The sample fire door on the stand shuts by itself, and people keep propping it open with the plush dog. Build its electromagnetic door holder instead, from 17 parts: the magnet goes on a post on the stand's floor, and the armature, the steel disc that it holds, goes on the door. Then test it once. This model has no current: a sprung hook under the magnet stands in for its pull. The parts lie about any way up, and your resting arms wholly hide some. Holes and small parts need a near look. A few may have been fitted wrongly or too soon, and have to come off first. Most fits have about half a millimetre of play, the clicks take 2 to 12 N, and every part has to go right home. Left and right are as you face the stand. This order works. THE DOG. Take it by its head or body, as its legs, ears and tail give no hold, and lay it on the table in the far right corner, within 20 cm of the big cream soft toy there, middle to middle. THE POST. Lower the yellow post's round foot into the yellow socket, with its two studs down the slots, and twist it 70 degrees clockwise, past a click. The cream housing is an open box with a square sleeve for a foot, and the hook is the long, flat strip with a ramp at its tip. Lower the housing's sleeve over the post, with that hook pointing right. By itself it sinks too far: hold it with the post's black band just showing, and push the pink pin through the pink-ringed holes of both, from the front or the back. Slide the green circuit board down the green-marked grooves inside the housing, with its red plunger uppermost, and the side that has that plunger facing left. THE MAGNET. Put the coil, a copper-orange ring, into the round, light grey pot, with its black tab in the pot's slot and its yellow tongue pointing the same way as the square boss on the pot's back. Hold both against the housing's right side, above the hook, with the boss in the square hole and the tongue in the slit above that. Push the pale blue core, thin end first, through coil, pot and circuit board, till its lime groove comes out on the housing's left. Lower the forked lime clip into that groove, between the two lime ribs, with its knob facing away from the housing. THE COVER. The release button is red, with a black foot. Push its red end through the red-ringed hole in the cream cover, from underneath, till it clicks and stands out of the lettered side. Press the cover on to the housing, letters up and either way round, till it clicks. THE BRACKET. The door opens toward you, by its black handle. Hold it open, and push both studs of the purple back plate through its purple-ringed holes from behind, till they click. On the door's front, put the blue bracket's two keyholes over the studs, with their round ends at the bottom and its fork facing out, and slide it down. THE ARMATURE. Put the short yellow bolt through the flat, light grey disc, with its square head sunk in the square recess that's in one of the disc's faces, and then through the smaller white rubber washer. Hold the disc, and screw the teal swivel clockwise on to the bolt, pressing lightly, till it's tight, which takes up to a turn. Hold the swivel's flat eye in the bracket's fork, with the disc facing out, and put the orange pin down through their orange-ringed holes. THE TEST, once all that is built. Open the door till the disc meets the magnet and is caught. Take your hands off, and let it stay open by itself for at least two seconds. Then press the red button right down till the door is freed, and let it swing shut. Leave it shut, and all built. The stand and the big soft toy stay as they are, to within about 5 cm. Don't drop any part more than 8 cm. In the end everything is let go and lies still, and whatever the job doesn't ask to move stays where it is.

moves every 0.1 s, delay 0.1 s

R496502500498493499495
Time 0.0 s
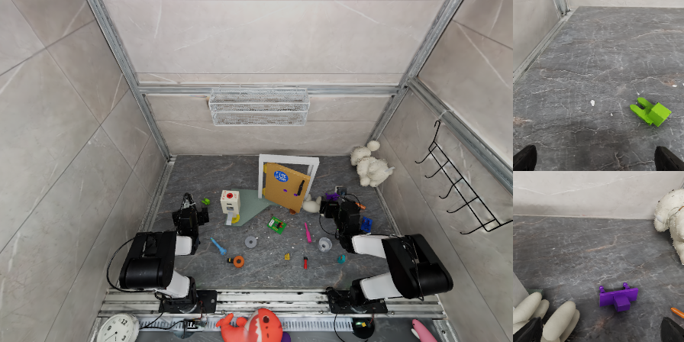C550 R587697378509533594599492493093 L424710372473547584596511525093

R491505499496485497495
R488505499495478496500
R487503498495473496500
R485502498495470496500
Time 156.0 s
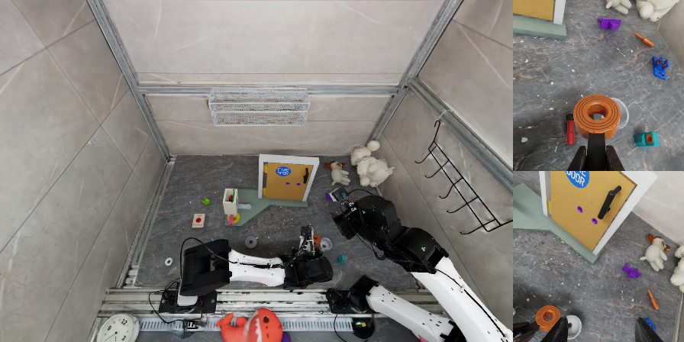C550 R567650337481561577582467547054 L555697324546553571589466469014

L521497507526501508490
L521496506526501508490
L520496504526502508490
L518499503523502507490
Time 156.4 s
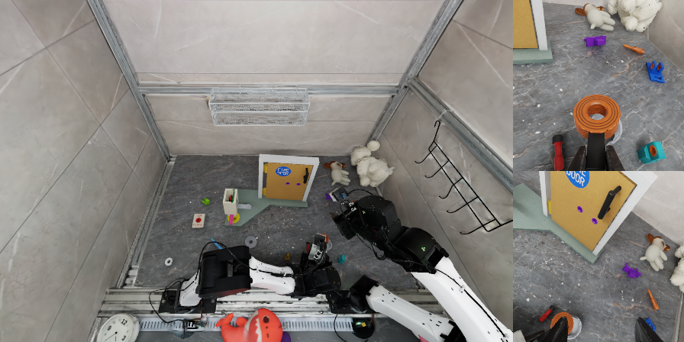C550 R567650337481561577582467547054 L563699325545539580589483458014

L517503503521501506490
L511508503514500504490
L505510503509499502490
L501510502505499501490
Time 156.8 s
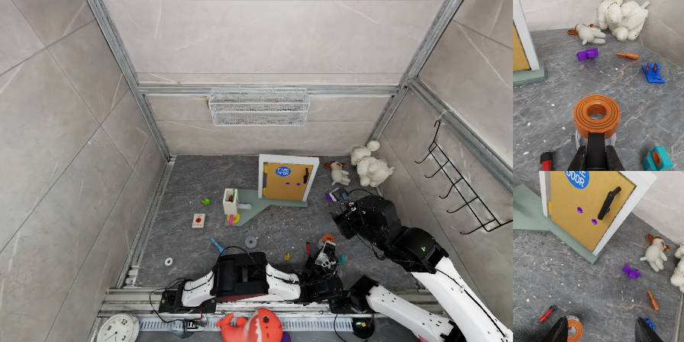C550 R567650337481561577582467547054 L568703325546527585588497453014

L500509502
L499509501
L498511500
L498511500
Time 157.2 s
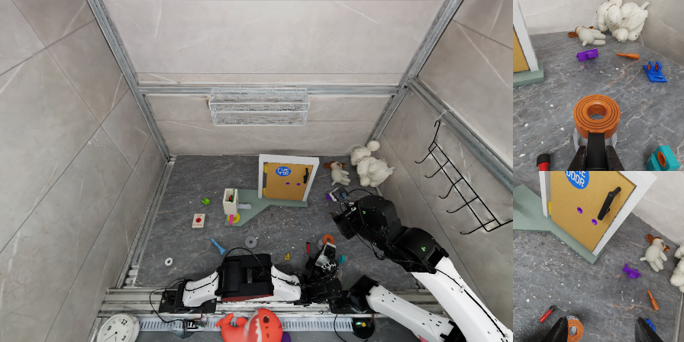C550 R567650337481561577582467547054 L569705325545524586589499454014

L497513500500500501490
L497514501
L497514501
L496512501
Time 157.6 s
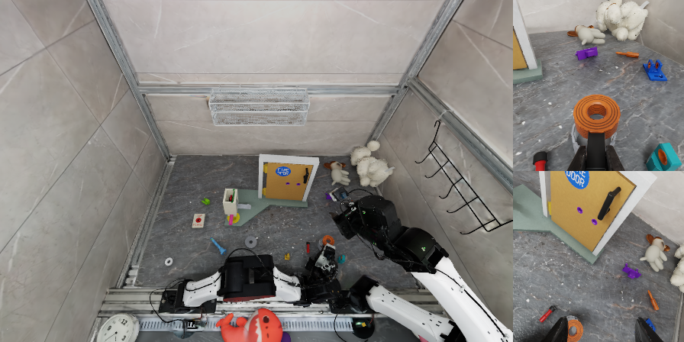C550 R567650337481561577582467547054 L569707325546524586589498454014

L496510501
L496508501
L496508501
L496508501
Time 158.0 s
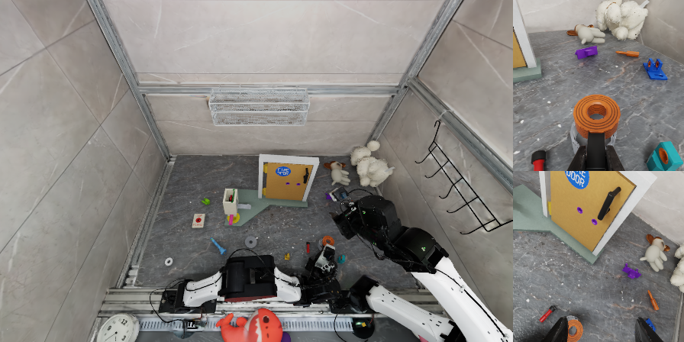C550 R567650337481561577582467547054 L569707325546523586589498454014

L496508500
L496507500
L497506500
L498503500
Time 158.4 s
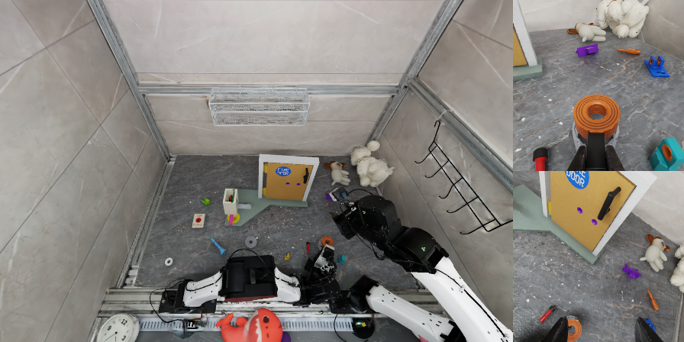C550 R567650337481561577582467547054 L568709325545524586589499454014

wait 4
L501501501
L501502502499499500490
L501503502
L501504503
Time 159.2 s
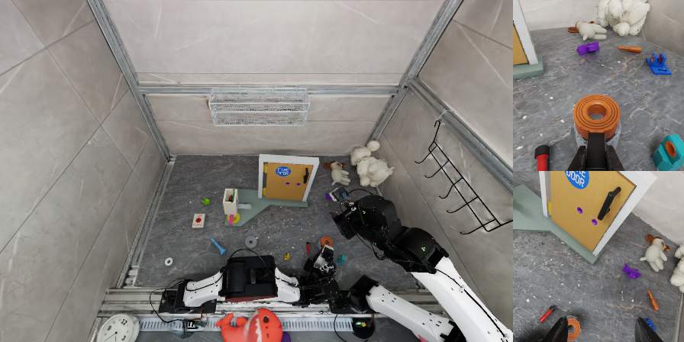C550 R567650337481561577582467547054 L568710325545524586589500454014

L502504502499499501490
L503504502
L503502502
L503500502
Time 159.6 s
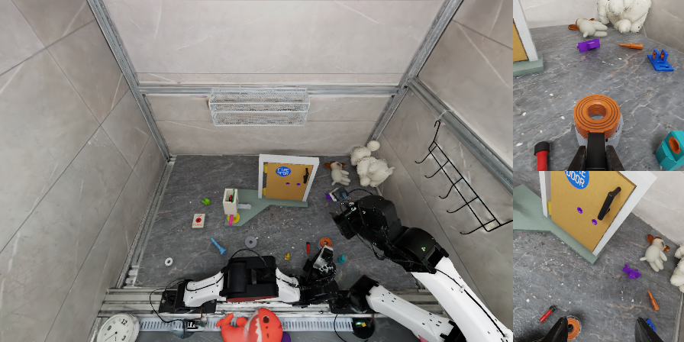C550 R567650337481561577582467547054 L568711325545525586589500454014

L503500502
L503500502
L503499502
L503500502
L502500502
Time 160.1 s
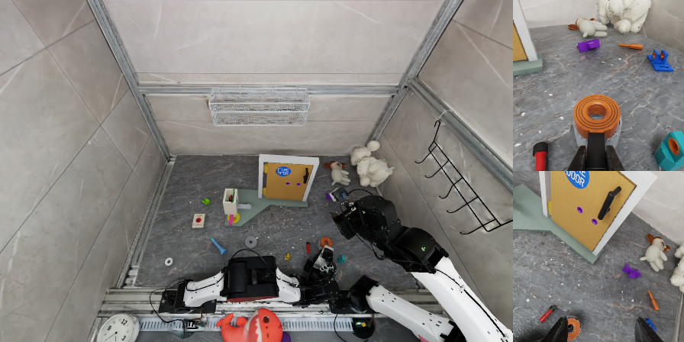C550 R567650337481561577582467547054 L568711325545525586589500454014

hold
hold
hold
hold
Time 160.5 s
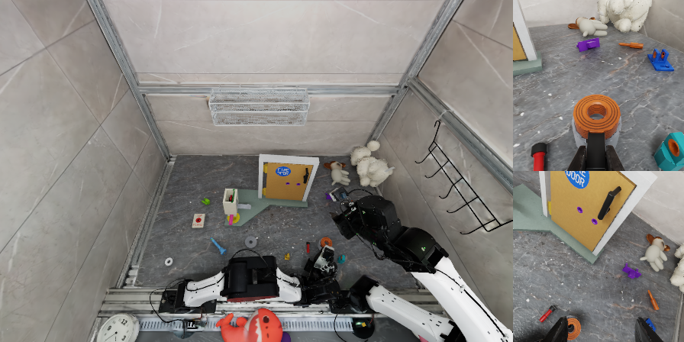C550 R567650337481561577582467547054 L568712325544526586589500454014

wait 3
L501500500
L501501500
L501502500
L501503500
L501503499
L501503499
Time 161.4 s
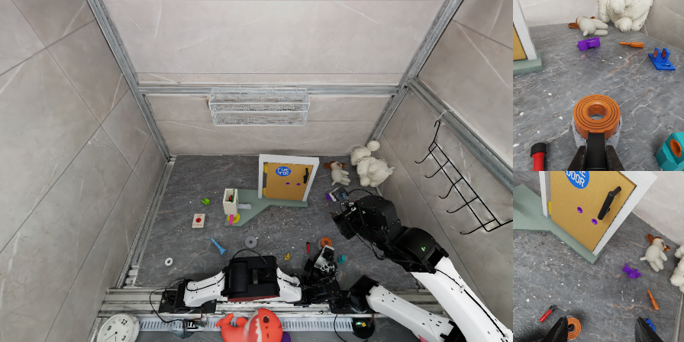C550 R567650337481561577582467547054 L569712326544526586589501454014

L500503499
L500503499
L501502500
L501502500
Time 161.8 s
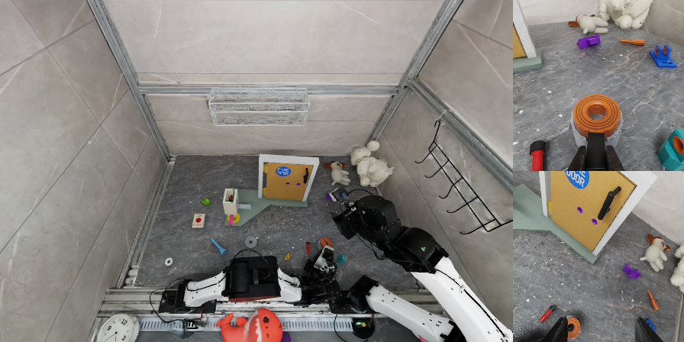C550 R567650337481561577582467547054 L568714326544526586589502454014

hold
hold
L501497499
L501497499
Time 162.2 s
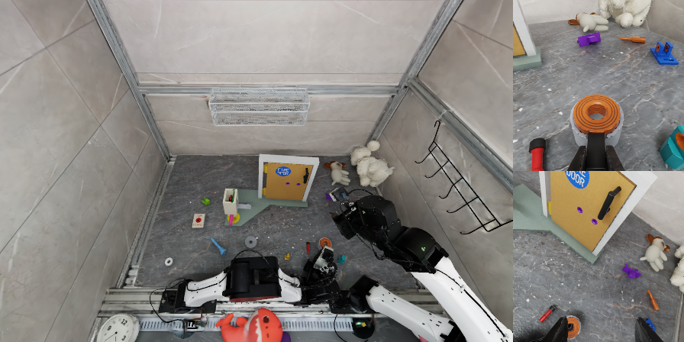C550 R567650337481561577582467547054 L568715326543527586589502454014

L501497500
L501498499
hold
hold
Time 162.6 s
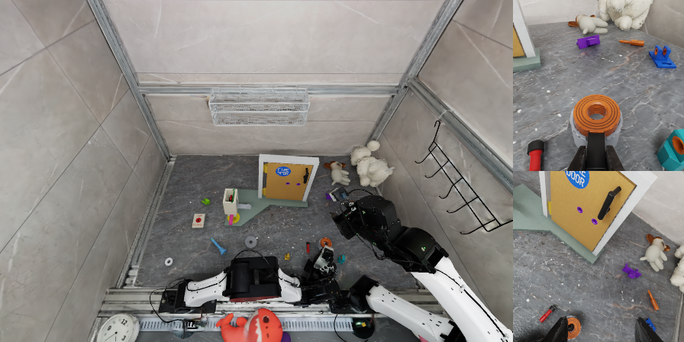C550 R567650337481561577582467547054 L569714326544526586589500454014

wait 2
L500503500
L500505500
L500508500
L499510500
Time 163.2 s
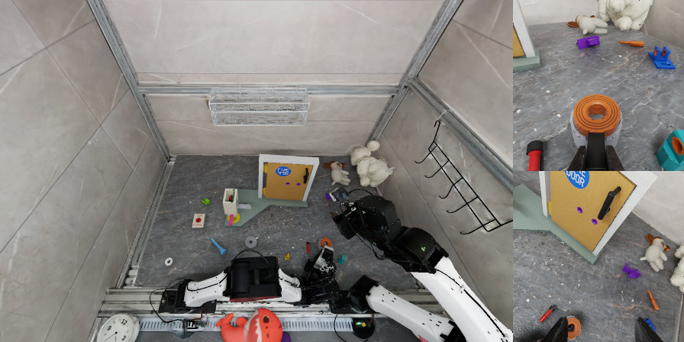C550 R567650337481561577582467547054 L569714326544525586589500454014

L500508500
L500507500
L500506500
L500505500
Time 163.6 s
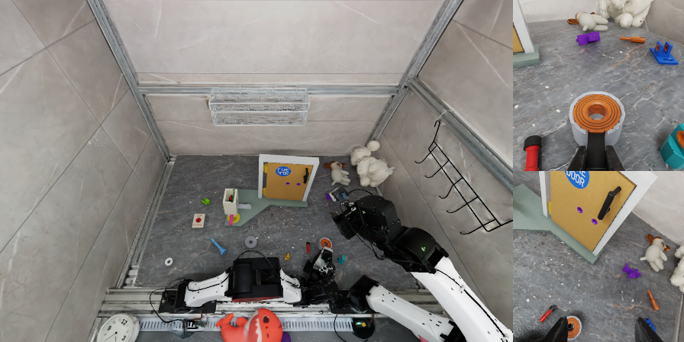C550 R567650337481561577582467547054 L569716326544526586589500454014

L500503500
hold
hold
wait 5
L500501500501500501524
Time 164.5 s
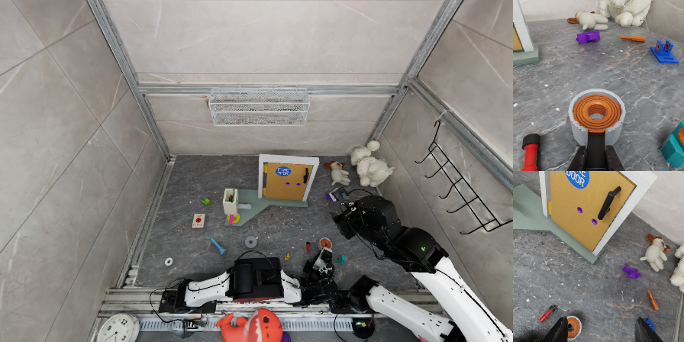C550 R567650337481561577582467547054 L569717326544526586589500454014

L500501500501500501524
L500501500501500501520
hold
hold
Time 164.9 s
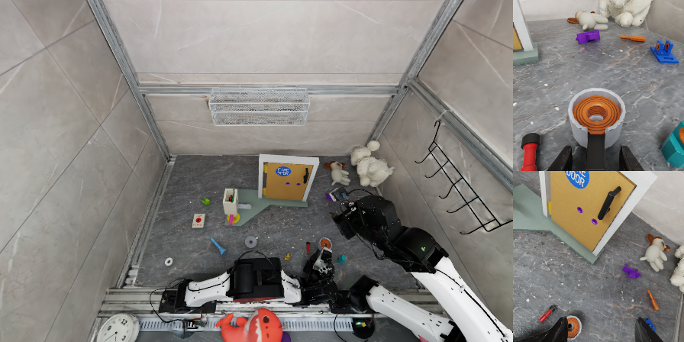C550 R567650337481561577582467547054 L569717326544525586589500454036

hold
hold
hold
hold
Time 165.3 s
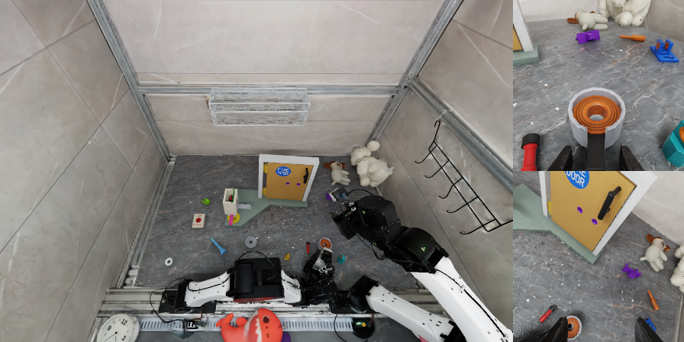C550 R567650337481561577582467547054 L569718326544525586589501454036

hold
hold
R498508498499495496519 L493499491499499500500
R497517496496489491519 L486500481
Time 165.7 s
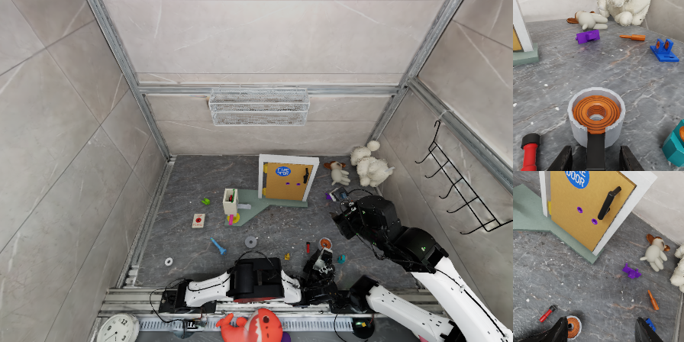C550 R567650337481561577582467547057 L569718326544525586589501454036

R497524495494484487511 L479497475498499501500
R497525494493480485500 L475492470
R497526493493478484500 L470477476497499501500
R496528491492477483500 L463471483496499501500
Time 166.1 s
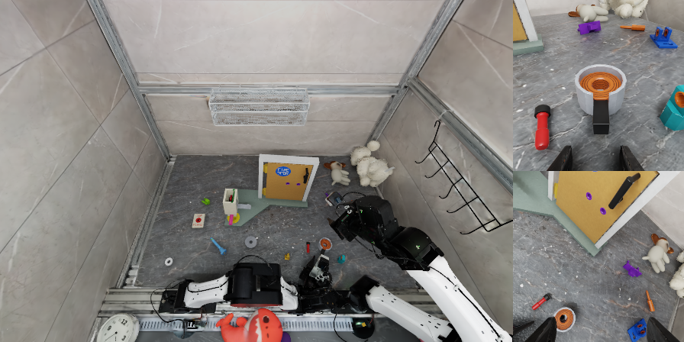C550 R568656337480566572572460557072 L564720318544527585588503453036

R496524492492481486500 L466472492497498501500
R496522492492483488500 L463473499496499501500
R498521493493484488500 L460478501494500503500
R499521492493485489500 L455481501493501505500
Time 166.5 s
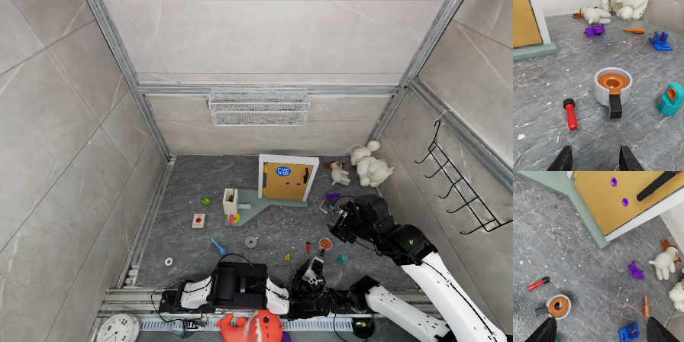C550 R567661336478573565556455570072 L554712315545530584588503452036

R500522492492485488500 L457480502492501504500
R500522492492486488500 L456482504492501504500
R500522492492486488500 L453486505492501505500
R500518492493489491500 L464493503494501505500
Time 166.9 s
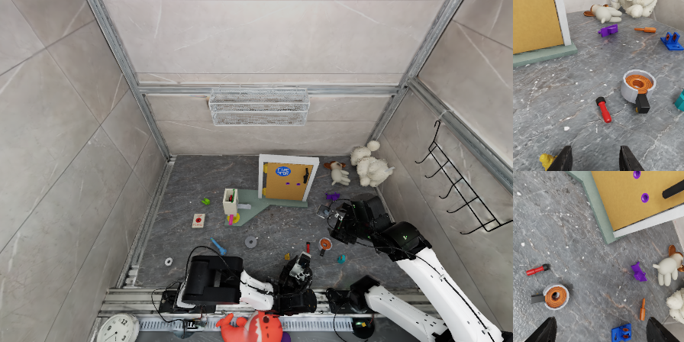C550 R567666336478578559542452577072 L542705316544536583588503452036

R501517492493489491500 L464493502494501506500
R502518492492488491500 L461494501493502506500
R502522491491487489500 L451492502492502508500
R501523490491486488500 L448490503492503508500
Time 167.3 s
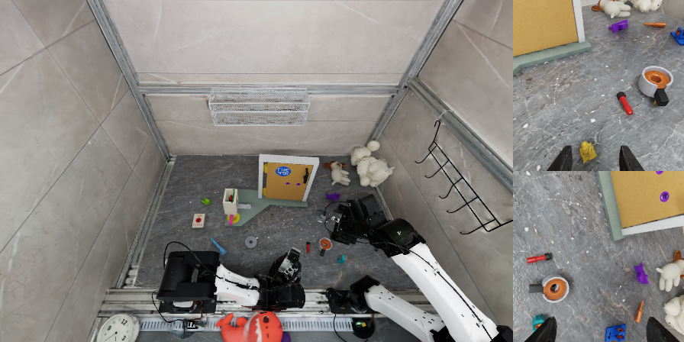C550 R568670335480581555530452583072 L532701317543541581587504451036

R501523490491485487500 L449491503492503509500
R501523490491485486500 L448497503492504511500
R503523490491485485500 L448501503492505513500
R504523490492485485500 L447503502491506513500
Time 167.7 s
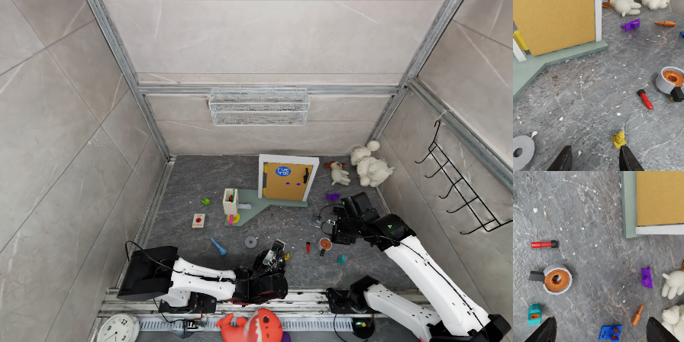C550 R568675335484587547514455588072 L518694319543546578587503450036

R505521490492486485500 L449504501491506513500
R505523489492486485500 L449506501490507512500
R505523489491485484500 L449508501489508512500
R505522489491486485500 L454511500490508512500
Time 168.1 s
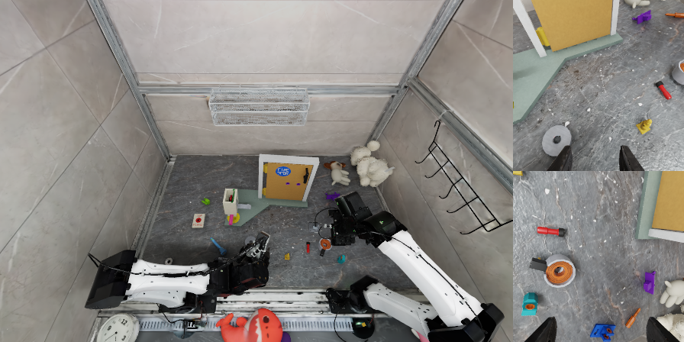C550 R569680335489590542497458591072 L504689322543552574585503448036

R506522490491486485500 L457507500489511510500
R506523489491485484500 L459504500489513509500
R506521488491486485500 L466504499490513507500
R505521489491486485500 L470504499491514506500
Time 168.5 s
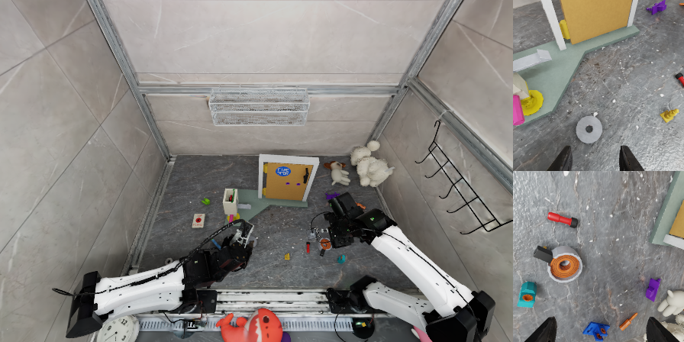C550 R569686334495593536481463591072 L490686328542558569584502446036

R506521490491486485500 L472503501491516505500
R506520490492487486500 L475501503492514503500
R505519491492487486500 L479498505493514501500
R504517493493487487500 L483497507495515500500
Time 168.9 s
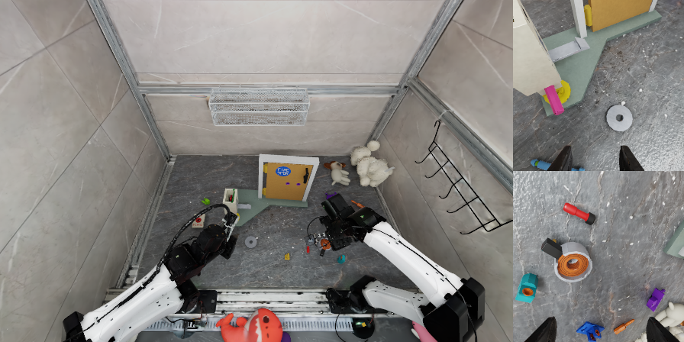C550 R569691334501595531467471590072 L477686334540565564583503445036

R504518494493486486500 L480497512495513500500
R505515493494489489500 L490498505497512499500
R505515492494489488500 L493499506497513499500
R505515491494489488500 L491499509498511499500
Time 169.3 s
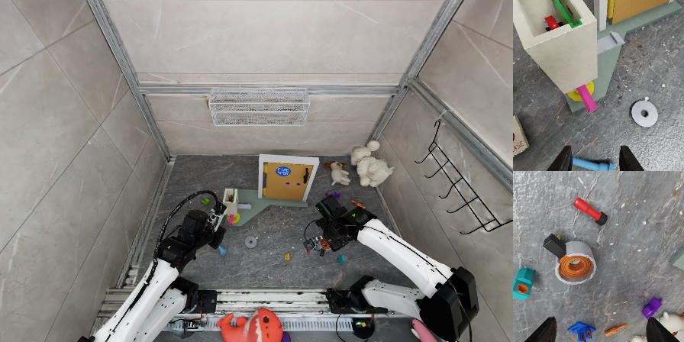C550 R569694334506596529455477586072 L468687340539570560582502443036

R505518491492488486500 L481498518498507499500
R507516490492490488500 L486497515499507499500
R507516491493490488500 L489498515499508499500
R507516491493490488500 L488499518500508499500
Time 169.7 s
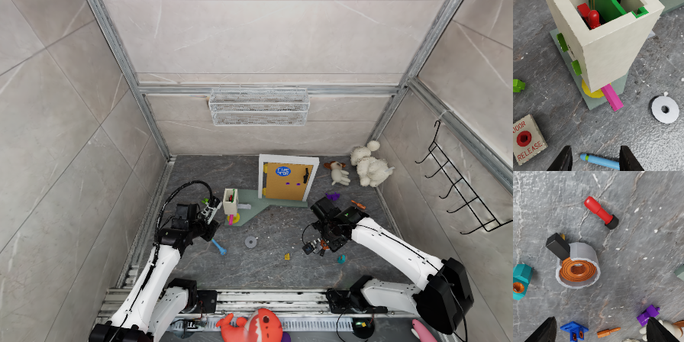C550 R569698334510596527446483582072 L460690347537574556582501443036

R506518490493489487500 L482499524500506499500
R506516491493491488500 L487499519500505499500
R508516491493494490500 L489499521501506499500
R510517491493496492500 L488500525502505499500
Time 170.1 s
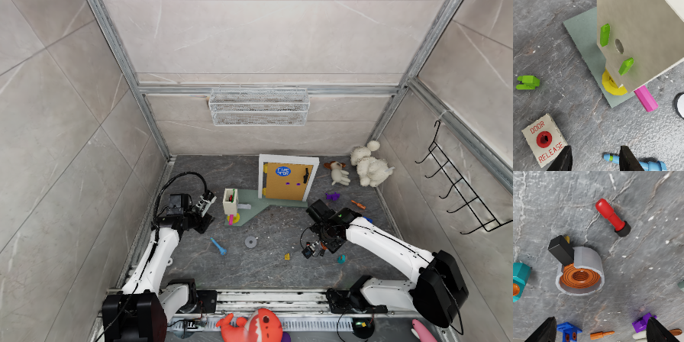C550 R568702334515595526438488578072 L452693354535578551582501442036

R512520490492497493500 L483503531500504499500
R512517490492498493500 L488502524501503499500
R510514490493498494500 L489502525501503499500
R510513490493499495500 L488504526501503500500
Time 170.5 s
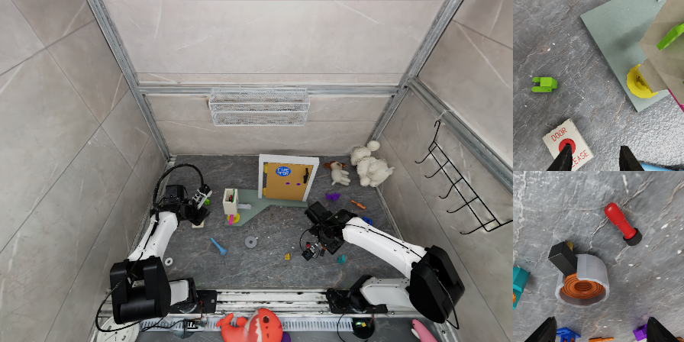C550 R569706334516596524436492576072 L445697362533581548582501442036

R511515488492499495500 L483508531499502501500
R510513488492499495500 L487506524
R509510488492499496500 L488508524500500501500
R508507488493499496500 L487509525500499501500
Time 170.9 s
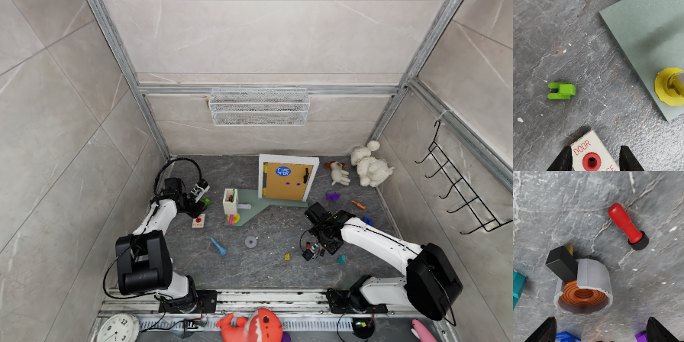C550 R570708334517596523436493577072 L440701371531584545581501442036

R508506488493499496500 L485513529499497502500
R508506486493499496500 L487511524499497502500
R508506486492499496500 L495509518499498500500
R507505487493499496500 L501507514
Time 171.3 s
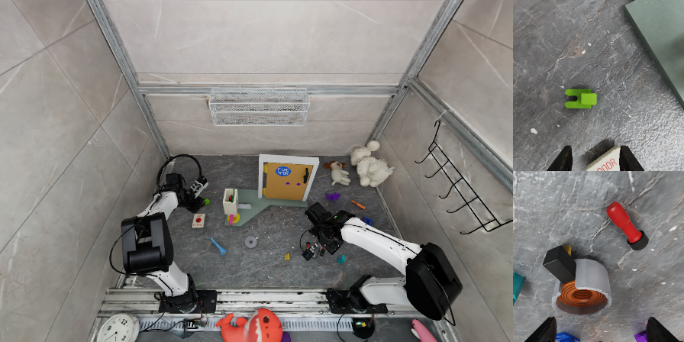C550 R570709335517596523436493576072 L436707379528586543582502443036

R506504490494499497500 L505508512
R504502493496500498500 L507508510499500497500
R502501496 L507505509499499497500
R501500498 L507500507500499497500
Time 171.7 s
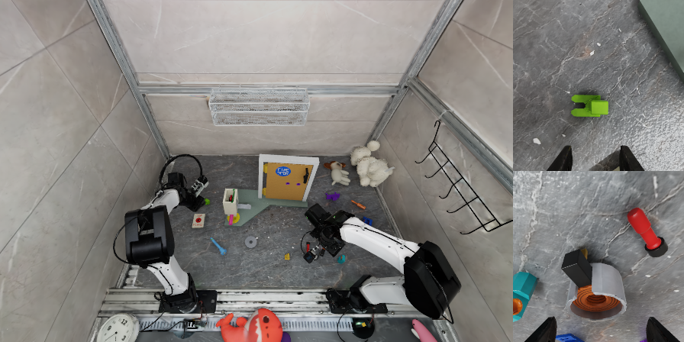C550 R571710332520596519435498576072 L435711383527587542582502443036

L507500504500499497500
L506501502500499496500
L507504502500500496500
L507506502500500496500
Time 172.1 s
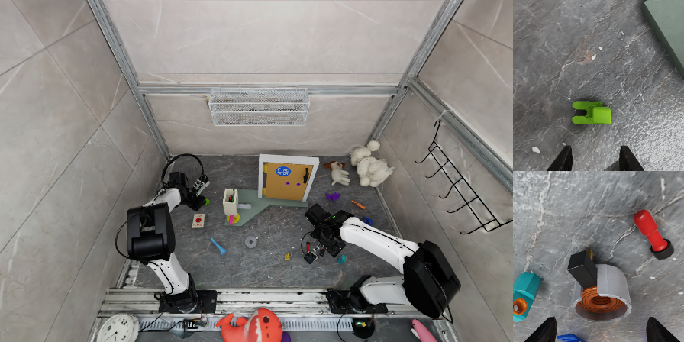C550 R572710331520596517435500576072 L435713384526587542583502444036

L508504501500500496500
L508502500499500496500
L508500498499500496500
L507499497499500496500
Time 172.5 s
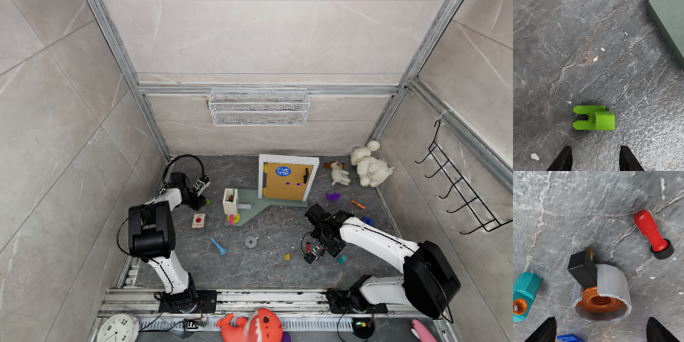C550 R572710331520596517435500576072 L435715385526587542582503443036

L507498498499500496500
L507498497499500496500
L507498498499500496500
L506498498500500497500
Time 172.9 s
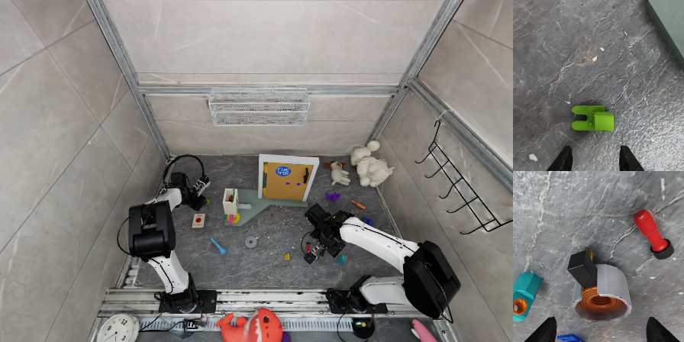C550 R572710331520596517435500576072 L436715385527587542583502444036

L505498498
L504499498
L502499498
L501499498
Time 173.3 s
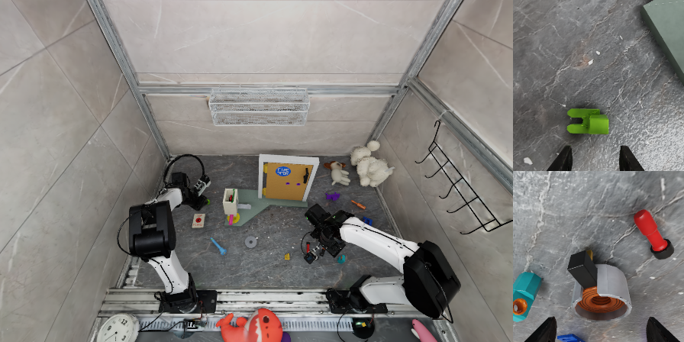C550 R572710331520596517435500576072 L437714385529586542583500444036

L500500498
L500500498
L500500498
hold
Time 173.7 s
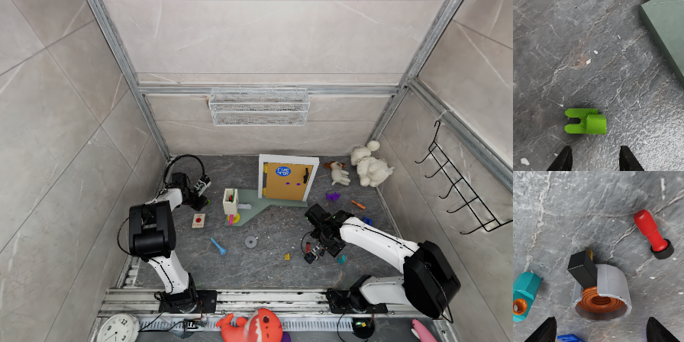C550 R572710331520596517435500576072 L437715385529586542583499444036

L499498500
L499497501
L499497501
L499497501
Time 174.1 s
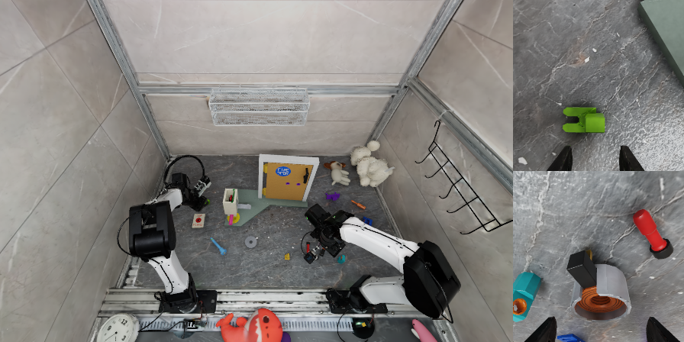C550 R571710332520596518435500576072 L437715385529586541583499444036

L499498501
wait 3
R499502501501499501500
R497505502
R498508502500498502500
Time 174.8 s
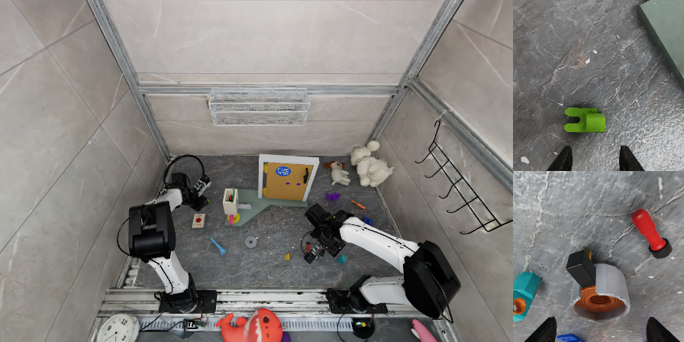C550 R571710332520596518435499576072 L437714385529586542583500444036

R499512500500498502500
R501514498499497501500
R502517496498497500500
R503516497498497500500
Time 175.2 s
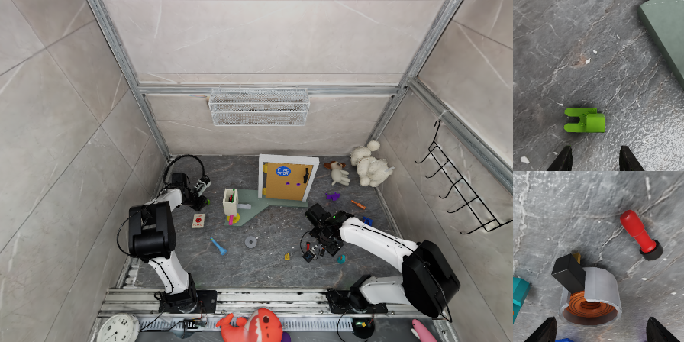C550 R570712333517596520435496576072 L437714385529586542583500444036

R503516497498498500500
R503513497
R504513496498498499500
R506513496498498498500
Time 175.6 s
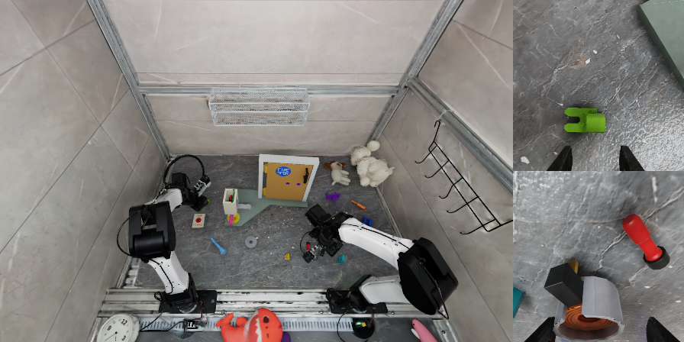C550 R571714334517597520435496576072 L437714385529586542583500444036

R507512495498498498500
R507512495498498497500
R507511495498498497500
R506510494498498497500
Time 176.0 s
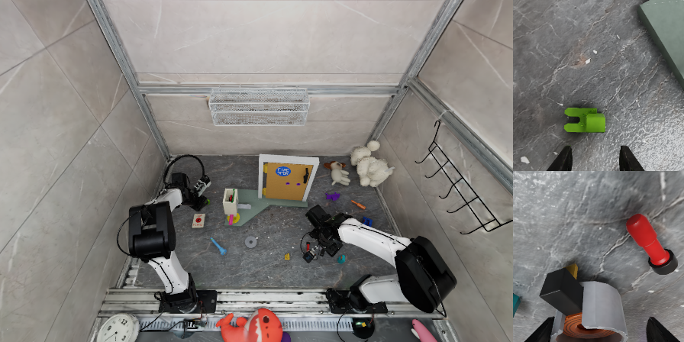C550 R571716334517597519435496576072 L437714385529586542583500444036

R506509494498498497500
R506507494498498497500
R506506494498498497500
R506506494498498497500
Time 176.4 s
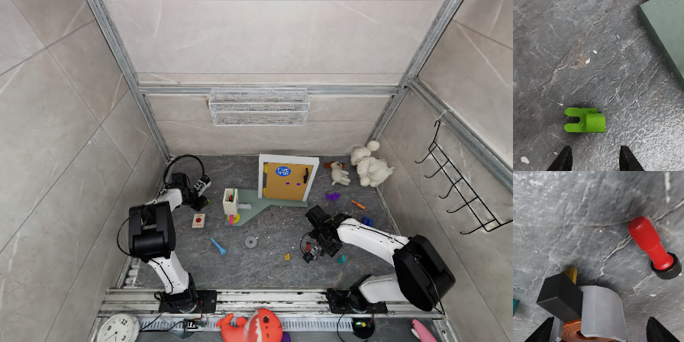C550 R571717334517597519435496576072 L437714385529586542583500444036

R506506494498498497500
R505505495499498498500
R503503497
R502501499
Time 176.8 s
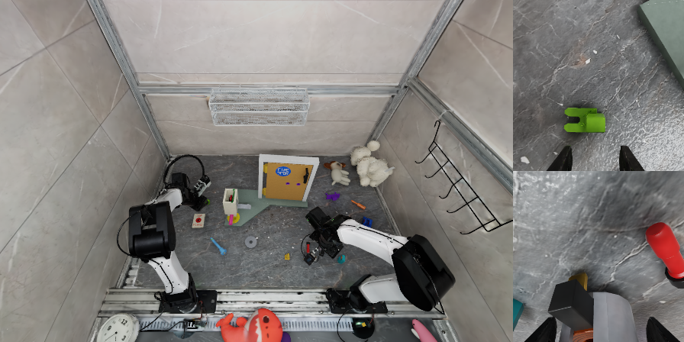C550 R573719333518597518434499575072 L437714385529586542583500444036

hold
hold
hold
R500499500500501500460
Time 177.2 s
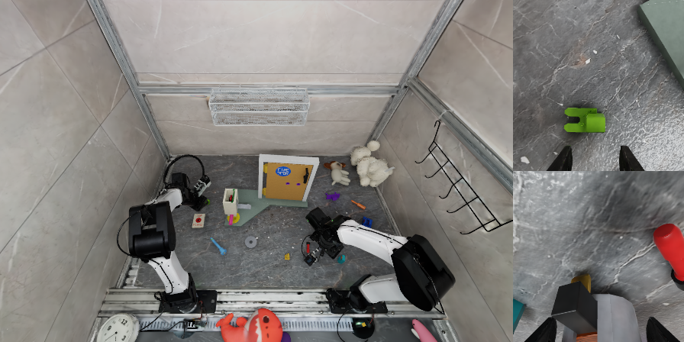C550 R573719333519597518434499575072 L437714385529586542583500444036

R500499500500501500460
R500499500500501500460
R499499500500501500460
R499499501500501500460
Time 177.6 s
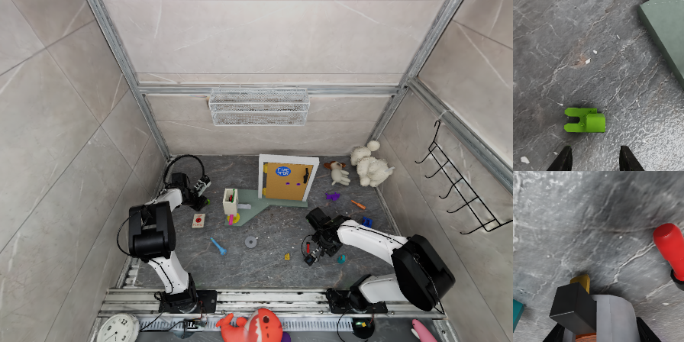C550 R573719333519597518434499575051 L437714385529586542583500444036

R499499501500500500460
hold
hold
hold
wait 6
